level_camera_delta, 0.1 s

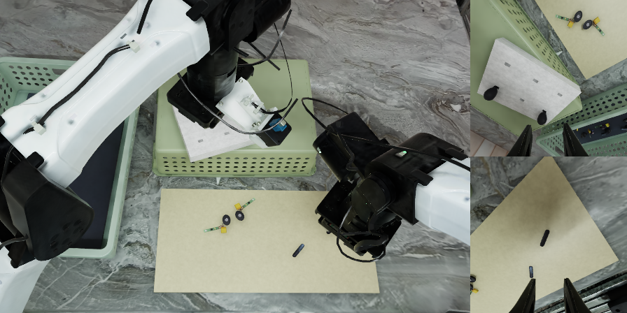R 199 642 186, -2 100 2, 77 2 -64, 30. L -5 535 328, -1 100 9, -59 6 -80, 31. Camera 712, 5 90 44, 100 -6 0

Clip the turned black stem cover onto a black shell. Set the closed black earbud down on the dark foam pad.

R479515491498503498501 L487501523502533501501
